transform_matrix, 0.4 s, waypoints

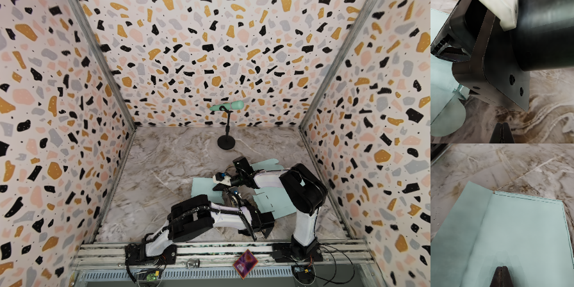R 266 37 54, -11 87 -48, 99 14 2, 0. L 202 -49 53, 79 18 -59, 29 -95 11, 0. Camera -129 63 868, 65 -3 -76, -2 -100 2
right matrix: -0.081 0.990 -0.112 0.266 0.477 0.137 0.868 0.037 0.875 0.017 -0.483 0.054; gripper: 0.000
left matrix: 0.546 0.292 0.786 0.202 0.256 -0.951 0.175 -0.049 0.798 0.105 -0.593 0.053; gripper: 0.000

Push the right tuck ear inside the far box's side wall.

right matrix: -0.076 0.990 -0.115 0.264 0.488 0.138 0.862 0.039 0.870 0.010 -0.494 0.053
left matrix: 0.604 0.287 0.743 0.195 0.165 -0.958 0.236 -0.032 0.780 -0.020 -0.626 0.032
